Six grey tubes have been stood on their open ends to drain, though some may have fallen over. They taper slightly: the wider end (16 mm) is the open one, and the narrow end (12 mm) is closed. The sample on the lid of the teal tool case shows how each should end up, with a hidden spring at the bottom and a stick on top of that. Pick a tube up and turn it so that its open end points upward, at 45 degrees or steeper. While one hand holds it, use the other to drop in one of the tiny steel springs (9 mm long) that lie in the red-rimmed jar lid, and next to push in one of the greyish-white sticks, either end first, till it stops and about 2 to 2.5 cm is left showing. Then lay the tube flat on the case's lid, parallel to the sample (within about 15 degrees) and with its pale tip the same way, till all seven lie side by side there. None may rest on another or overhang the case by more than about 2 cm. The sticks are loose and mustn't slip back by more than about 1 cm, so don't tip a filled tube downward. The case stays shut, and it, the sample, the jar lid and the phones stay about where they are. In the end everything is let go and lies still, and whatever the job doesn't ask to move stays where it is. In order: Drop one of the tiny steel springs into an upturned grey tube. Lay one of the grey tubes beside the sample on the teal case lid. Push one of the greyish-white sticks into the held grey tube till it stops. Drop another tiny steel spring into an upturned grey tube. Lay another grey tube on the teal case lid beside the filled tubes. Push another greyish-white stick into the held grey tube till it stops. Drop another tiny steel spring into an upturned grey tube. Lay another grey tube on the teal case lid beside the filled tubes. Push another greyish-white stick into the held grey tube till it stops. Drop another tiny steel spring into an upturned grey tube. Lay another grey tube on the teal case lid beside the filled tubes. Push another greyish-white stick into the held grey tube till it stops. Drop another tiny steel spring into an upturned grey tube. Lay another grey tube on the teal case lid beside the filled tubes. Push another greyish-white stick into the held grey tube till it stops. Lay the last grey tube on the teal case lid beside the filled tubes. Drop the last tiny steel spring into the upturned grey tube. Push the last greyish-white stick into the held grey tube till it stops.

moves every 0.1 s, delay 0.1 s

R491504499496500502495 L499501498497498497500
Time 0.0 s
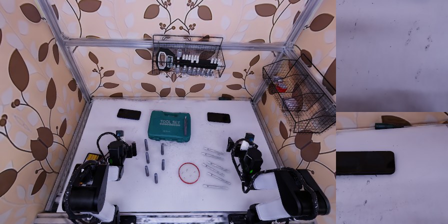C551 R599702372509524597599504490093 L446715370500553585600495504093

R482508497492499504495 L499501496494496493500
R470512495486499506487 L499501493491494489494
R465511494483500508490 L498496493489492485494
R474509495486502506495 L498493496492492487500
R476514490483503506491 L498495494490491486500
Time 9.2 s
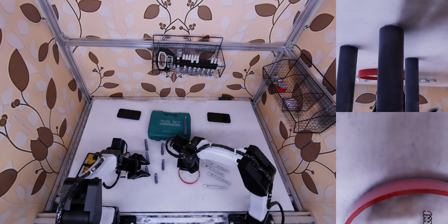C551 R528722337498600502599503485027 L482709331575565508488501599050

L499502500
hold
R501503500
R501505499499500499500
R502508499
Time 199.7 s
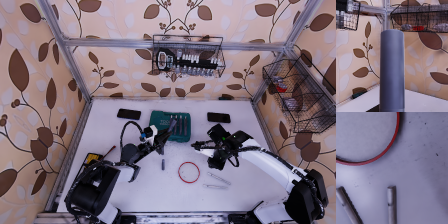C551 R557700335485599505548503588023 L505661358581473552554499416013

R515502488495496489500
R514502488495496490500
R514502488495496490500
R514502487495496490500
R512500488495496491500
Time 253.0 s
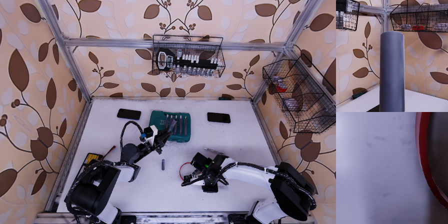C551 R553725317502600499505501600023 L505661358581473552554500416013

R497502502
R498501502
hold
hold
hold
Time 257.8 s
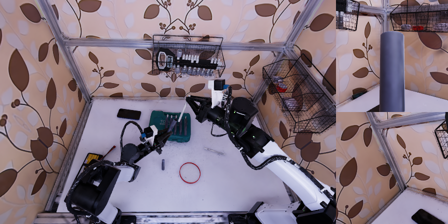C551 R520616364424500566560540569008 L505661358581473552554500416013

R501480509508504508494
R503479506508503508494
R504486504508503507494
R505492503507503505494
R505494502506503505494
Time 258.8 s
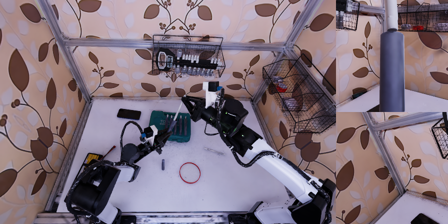C551 R517621368425497566560541569008 L505661358581473552554500416013

R508487498506503504494
R507486497505503504494
R507486498504503503494
R507486498504503503494
R507486498504503503494
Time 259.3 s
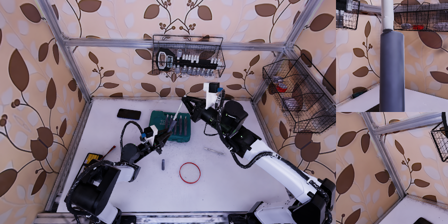C551 R517621368426495567559541569008 L505661358581473552554500416013

R507486498504503503494
R507486498504502503494
R506486498504502503494
R504487497504501502494
R502490498503500502494
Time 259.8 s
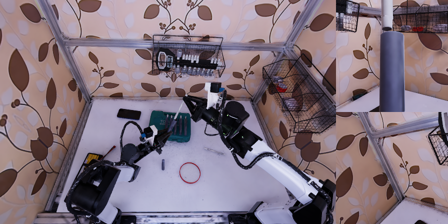C551 R519620368427493568560541569008 L505661357581472552554500416013

R501495499
R500498500
hold
hold
hold
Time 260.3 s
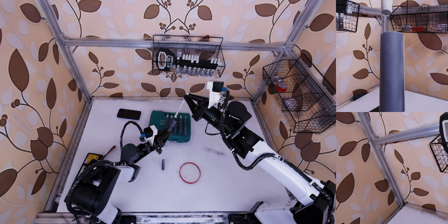C551 R519617368428490568560540569008 L505661357581472552554501416013

hold
R500504499 L500502500
R501506498 L500502499
R502507498
R502503498
R502499498
R501497499
R501498499
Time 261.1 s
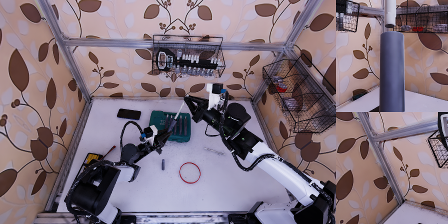C551 R519619367427491568560540569008 L505661358581472552554500416013

hold
hold
hold
hold
hold
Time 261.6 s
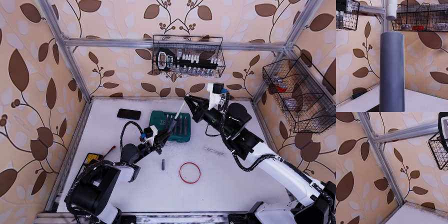C551 R520619367428490568560540569008 L505661357581473552554500416013

hold
R500503500
R500505500499500499494
R499507500
R499508500498500499494
R499507500
R499508501498500499494
R499508501
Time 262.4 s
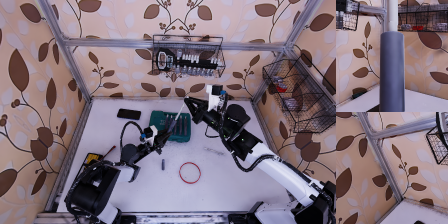C551 R520622367427492568560540569008 L505661357581473552554500416013

R499508501498500499494
R499505500
R499502500
R499502500
R499502500
R500502500
R499502500
R499502500
R499502500
R500502501
R500502501
hold
hold
R499502500
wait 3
R496511498
R492520496
R488531493
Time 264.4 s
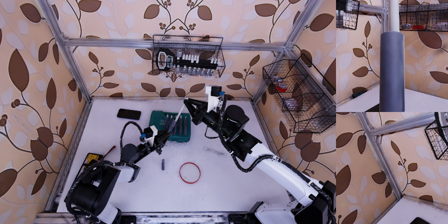C551 R519625367427494568560541568008 L505661357581473552554500416013

R487533492
R489527494502502500494 L499498501
R494513498504502501494 L499498501
R495509499504502501494 L499498501
R494510500504502501494 L499498501
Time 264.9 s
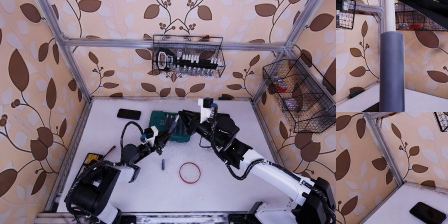C551 R515636363426497567560542568008 L506661357582473551553500415013

R493514499503502501494 L499499501
R492515499
R493513500
R494511501
R495510501
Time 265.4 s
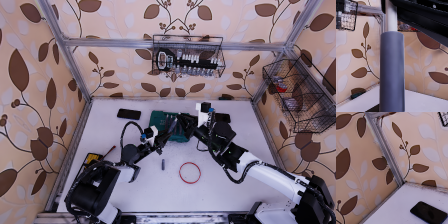C551 R513640362427496568560542568008 L506661357581473552554500416013

R495511501
R495511501
R496508502502501500514
R498505502502502500512
R499503503502502500509
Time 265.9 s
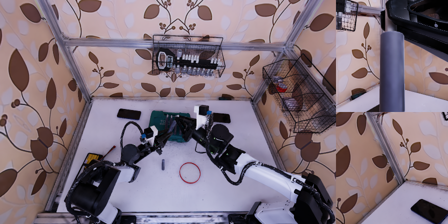C551 R512643361426496568560542568014 L506661357581472552554500416013

R498502502
R498501502
R498502501
R498502501
hold
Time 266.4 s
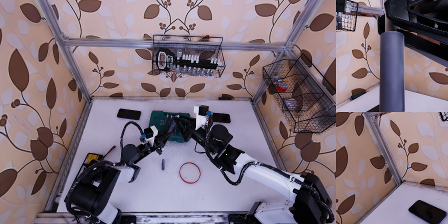C551 R512644362427495569561541568019 L506661357581472552554500416013

hold
hold
hold
hold
hold
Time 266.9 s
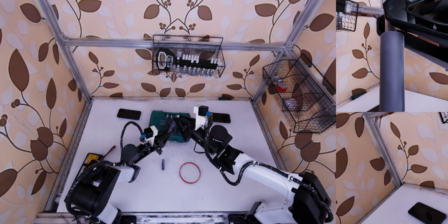C551 R512644362428494569561540568019 L506661357581472552554500416013

hold
R505498496500499500508 L499506501498500501490
R511496492500499500508 L497512502497499501490
R513504487497499495508 L497519513492494504490
R515508483494498491500 L498526523486490507490
R511521482490497485500 L499531531481487510490
R507537482486496480500 L499530537480485511490
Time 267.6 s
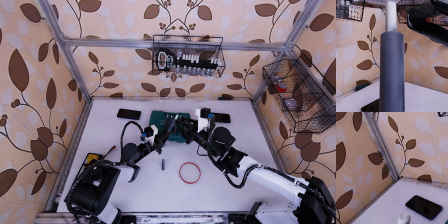C551 R515645359427499569563539567029 L505665360579479557558496418013

R503551482483495476500 L498526536480484512490
R501555479482494475500 L496527535480483512490
R503551477482494476495 L496530531479483513490
R505545477483494477495 L496530529479483514490
R507540477483494477495 L494530527479483514490
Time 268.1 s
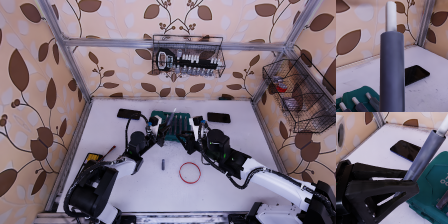C551 R516664353429532563570533563026 L503673374568503573573486433013

R507538477484494477500 L493529526479483514490
R507541476483494477500 L492531524478483514490
R508545475482494476500 L491534523477483515490
R511545475482495475500 L491538521476483515490
R513543475482495476500 L489540519476483515490
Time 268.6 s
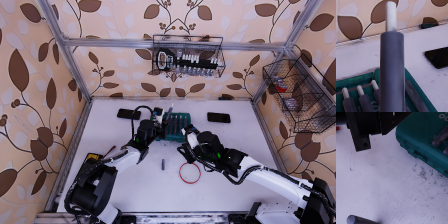C551 R518680345438562549574525562023 L501678385551528581586485451013

R514540475483495476495 L489539516476483515490
R515539475483495476495 L488538514476483515490
R516538474483495476500 L487536512477483515490
R517537474483496476500 L486536510477483515490
R519535474483496476500 L485536507477483515490
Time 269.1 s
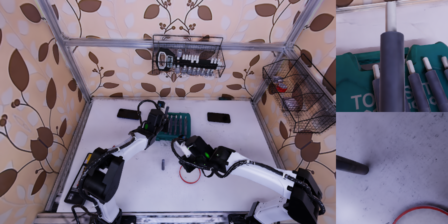C551 R521697336457585530576516564019 L499687394530554579595488472013

R519533475484496476500 L485535505477484515490
R516521481488497482500 L487529499482488513490
R516517483489498484500 L488531495486490510490
R515513485491498486500 L490533492489493509490
R513512486491498486500 L493531494492494507490
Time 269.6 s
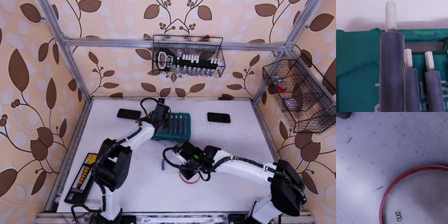C551 R525709329477596514575508565019 L495695398512571570599496488013

R511507488493499489500 L497526496494496505490
R509501492495499493500 L499519497497497504490
R508496495497500495500 L500516497498498503490
R506495497498500497500 L501517497499498503490
R505495497498501497500 L501519497499499503490
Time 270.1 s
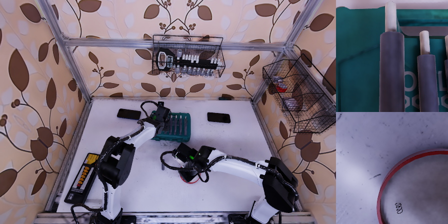C551 R527713327485598509575505566019 L494701397508575566600498491013

R505495497498501497500 L501521497499499503490
R505495498498500497500 L500522496498499503490
R504498498 L500518496498499503490
R504500498 L500515496499499503490
R503501499 L500512497
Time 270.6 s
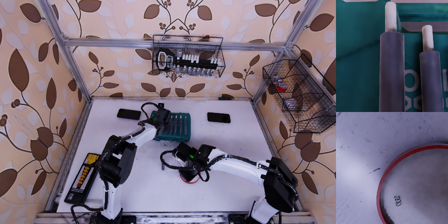C551 R528711326487599508575505566019 L494705397507575566600498491013

L500512496499499503490
L500512496499499503490
L500512496498499503490
L500511496498499502490
L499507497
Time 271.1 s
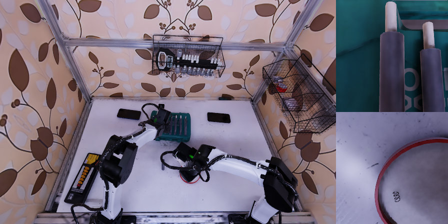C551 R529712326488599507575504566019 L494706397506575566600499491013

L499503498
hold
hold
hold
L500500500500500500514
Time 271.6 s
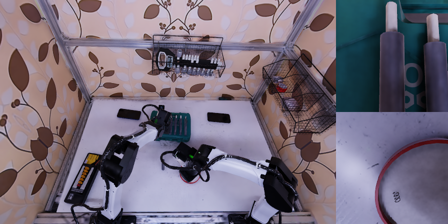C551 R528711326488599507575504566019 L494708396505575565600500492013

L500500500500500500509
R507491506503501502500 L500493500500500500507
R514483511505502504500 L500486500
R527468519508502506500 L499472498498499499500
R537456524511503508500 L499457497497498498500
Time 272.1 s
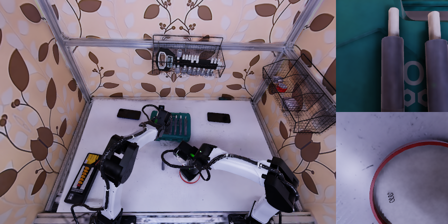C551 R530709328487599509575504566019 L493708396504576564600501492022

R540456521511502507500 L498460494495496494500
R538464515509501505500 L495471487491494492500
R534474509507499503500 L493484480488493490500
R533477507506499503500 L493489478487493489506
R534475507507499504500 L492488479487492488506
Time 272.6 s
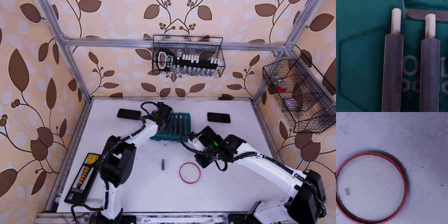C551 R542693339477594525578503562019 L493702393504582557600496498023

R532474506507499505500 L492485481488491488500
R531473505507499505500 L494482482488490487500
R529473504507499506500 L495481482488490487500
R527472505507499506500 L495482481488491487500
R525468505509499507500 L494483479487490486506
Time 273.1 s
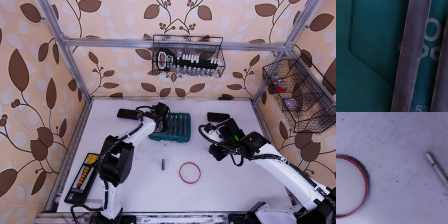C551 R555683345474590535581500559019 L491704387507589545599488510027

R524464506511498508500 L493485477486489486505
R517469504509498508500 L495483480488490487500
R507478500506497506500 L496482479487489486500
R498488497503496504500 L497482477485488485500
R494494495502496503500 L496483473483487484506
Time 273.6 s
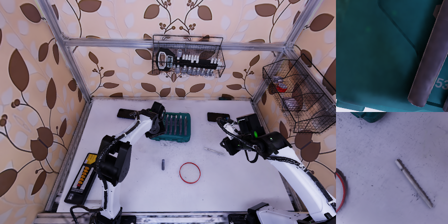C551 R566673349471584545583499556019 L489706381512595530594480526032

R495494496501497503500 L496483471482486484506
R496494496502497504500 L497484470481486484506
R496494496502498504500 L498484469480486484500
R497494497502498503500 L498484468480485483500
R497496498 L499485468480485483500
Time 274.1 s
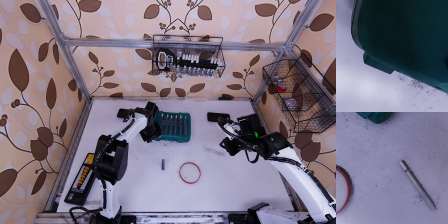C551 R565672348468584545581500558019 L487707372524597511584474548039

L499486466479485483505
L500487463478485484505
L500488462477485484506
L501487463477484484500
L501486464477484483500
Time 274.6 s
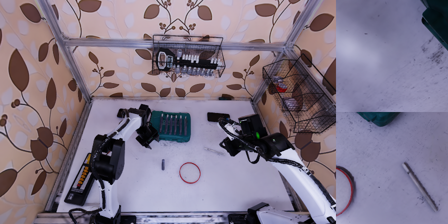C551 R565671348466583545581501559019 L486707364536593497570475567044

L502485464477484483500
L502484465478484483500
L503484466478484484500
L504482473483488487500
R501502500 L504482476485489487500
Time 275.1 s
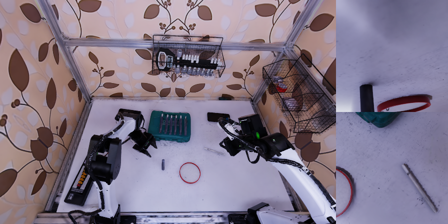C551 R564671348466583545581501559019 L485709354553583483552485584046

R501502500 L504481478486490488500
R501502500 L503482478486489488500
L503482481487491490500
L503482481488491490500
L503482482488492490500
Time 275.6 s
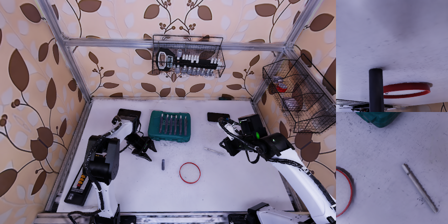C551 R564671348466583545581501559019 L485709349562576478542492590046

L502483481487491490500
L502482483488491491500
L502482485490493492500
L502482488493495493500
L502481491495496494500
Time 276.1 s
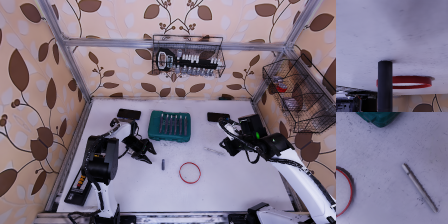C551 R564671348466583545581501559019 L485709345567570476536498593046

L502482490495496495500
L502482491495497495500
L501483491495497495500
L501486492495497496500
L501490494496498497500
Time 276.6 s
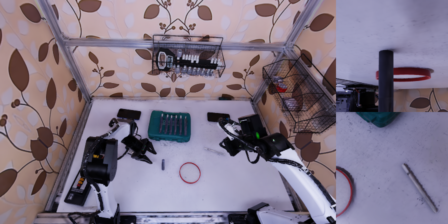C551 R564671348466583545581501559019 L486707344570568477534498594046

L501495495497499498500
L500499497
hold
hold
hold
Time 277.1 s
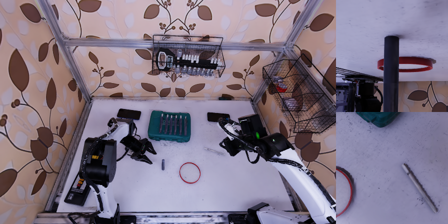C551 R564671348466583545581501559019 L486704343572565476532500595046

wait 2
L505504498
L511506496
L519509495
L524508496
L522505500504500500500
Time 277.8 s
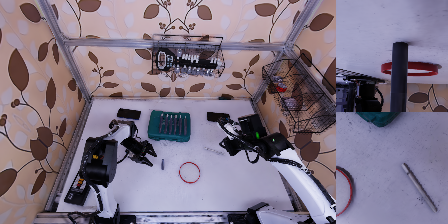C551 R564671348466583545581501559019 L488707340571565473532504595046

L520502502504499500500
L518501504504499499500
L517500503504499499500
L513500503504500499500
L512499504504500499500
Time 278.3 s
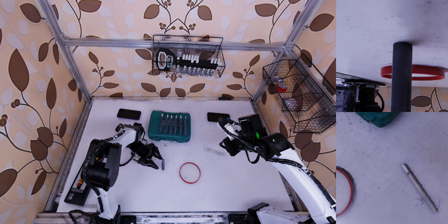C551 R564671348466583545581501559019 L494709339570566474532504595046

L512499504503500499500
L513499502503500499500
L514499501503500499500
L513499501503500499500
L510498503504500498500
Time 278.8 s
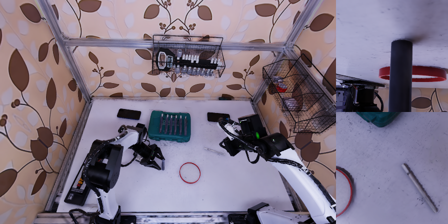C551 R564672348466583545581501559019 L497709338570566474532504595046

L507497504504500498500
L506497504503500498500
L505497504503500499500
L505497504503500499500
L505497503503500499500
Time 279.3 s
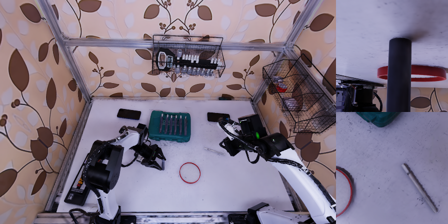C551 R564672348466583545581501559019 L498710338571566474531503595046

L503498503
L502499502
hold
hold
hold
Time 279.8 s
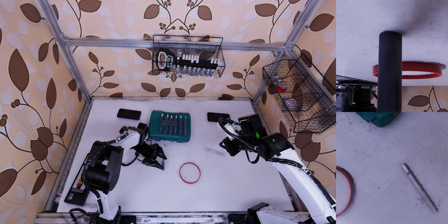C551 R564672348466583545581501559019 L499709339571566476531500595046

L500500499500500500460
L500500499500500500460
L500501499500501500474
L500501499500501500488
L500500499500500500488
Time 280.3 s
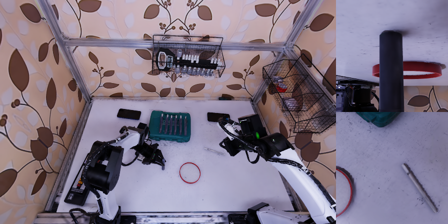C551 R564672348466583545581501559019 L499709339571566476531500595013

L500500499500500500488
L499500500
L499500500
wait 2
R497503499499499499500 L500492500
R494507497498499499500 L500483500
R490511496497497497500 L499479503506502500490
R487514494496496497500 L499478508514503500490
R485515494496496496500 L499482512521505501490
R486516494496497496500 L498488515525505502490
R486516494496497496500 L498493517528506503490
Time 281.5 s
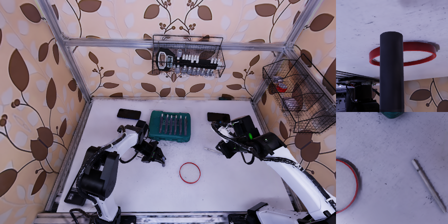C551 R560676346468586539577500564019 L499702340572567482534489593013

R486515495496498497500 L497497518529505503490
R486515495497498497500 L497498520530505504490
R485515495497498497500 L497496523531505504490
R485515495497498497500 L498494525532505504490
R485514496497498497500 L499493526533506503490
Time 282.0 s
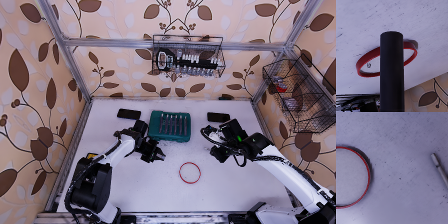C551 R555683343471590532573499569019 L499699343570572499540462583013

R485514496497498497500 L499492526533505503490
R485514495498498497500 L499491526533505503490
R485515495498498497500 L500489527534505503490
R485515494497498497500 L500487528535505503490
R486515495497498497500 L501485529536505503490
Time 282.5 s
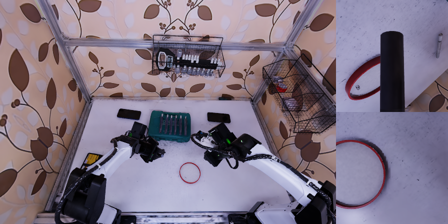C551 R549689340473593526569499572019 L498697346569571515546441566013

R486515494497498497500 L501484529536504503490
R485515494498497497500 L501482530536504503490
R485515493497497497500 L501480530537504503490
R485516493497498497500 L501478530537504502490
R486516493497498497500 L502476529538504502490
